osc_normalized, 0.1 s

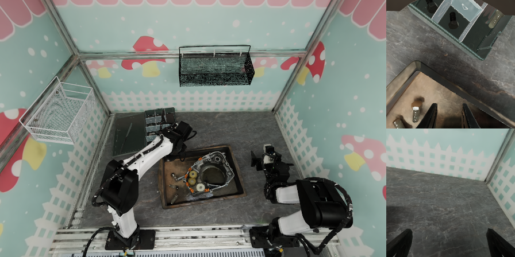R 366 -318 112, 98 0 -21, 3 -99 15, 92. L 362 133 120, 34 9 -93, 66 -73 17, 28. Camera -86 55 886, 62 -2 -79, -1 -100 1

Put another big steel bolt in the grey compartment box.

[0.000, 0.000, 0.000, 0.000, 0.000, 0.000, -1.00, -0.083, -0.008, 0.002, -0.018, 0.023, 0.053, 0.37]
